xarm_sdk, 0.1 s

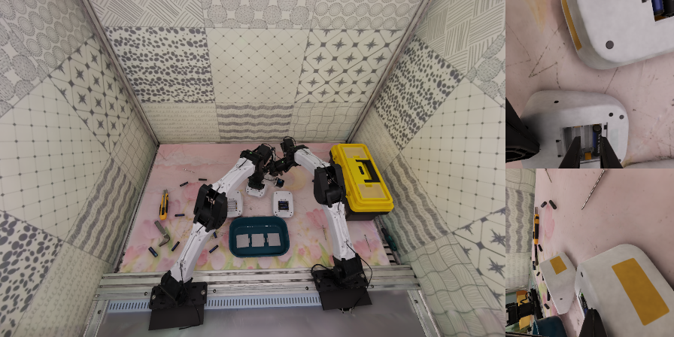R 482 -58 64, -5 83 -56, 27 -53 -81, 0. L 414 -43 71, 12 -22 -97, -89 40 -20, 18. Camera -110 63 902, 60 -7 -80, -9 -100 2
right.set_servo_cartesian([482.3, -58.0, 63.5, -124.7, -11.4, 11.1])
right.set_gripper_position(0)
left.set_servo_cartesian([414.5, -43.0, 70.8, -168.2, -8.7, -116.2])
left.set_gripper_position(167)

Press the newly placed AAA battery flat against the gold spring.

right.set_servo_cartesian([482.0, -61.0, 54.8, -126.1, -10.5, 10.8])
left.set_servo_cartesian([416.0, -37.5, 62.8, -169.2, -7.5, -114.0])
left.set_gripper_position(160)
